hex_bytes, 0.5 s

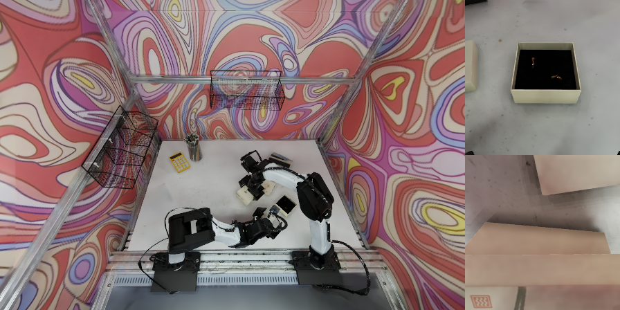R 88 855 424, -23 97 -2, 69 14 -71, 86. L 193 826 285, 65 47 59, 67 0 -74, 91. Camera 907, 0 78 63, 100 0 0

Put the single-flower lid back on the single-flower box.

7D979F89E5F992084E169800800800800800800000
